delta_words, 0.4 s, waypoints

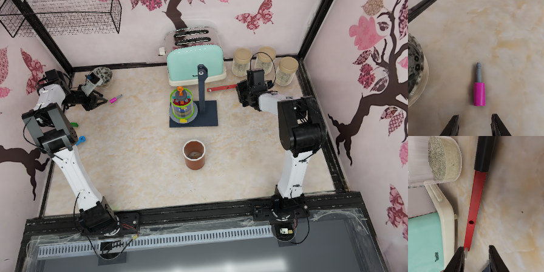R 149 844 655, -24 68 70, 28 73 -62, 28. L -463 864 631, 53 71 47, 66 1 -75, 32. Camera 915, -1 89 45, 100 1 0

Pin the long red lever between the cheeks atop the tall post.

R right 11 down 17 away 30 tipnear 3 cw 2 tipleft 6 close 1 L left 1 down 3 near 4 tipnear 1 tipright 1 close 1
